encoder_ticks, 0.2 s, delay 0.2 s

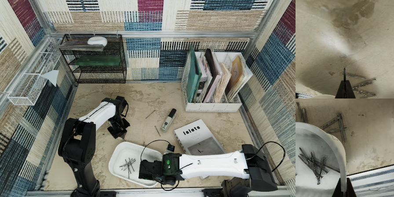R joints 83 95 70 -61 17 103, 90 -4 99, 28 4 -96, -34 -93 -13, 5. L joints -17 105 75 -66 10 -54, 284 187 60, -17 -13 -98, 61 -79 0, 2. Camera -112 62 886, 62 -2 -78, -2 -100 0
2989,3130,2849,1357,2239,3217,5,1855,3241,2901,1299,2158,1436,2

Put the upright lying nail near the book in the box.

2989,3130,2849,1357,2239,3217,0,1851,3228,2901,1281,2155,1438,0
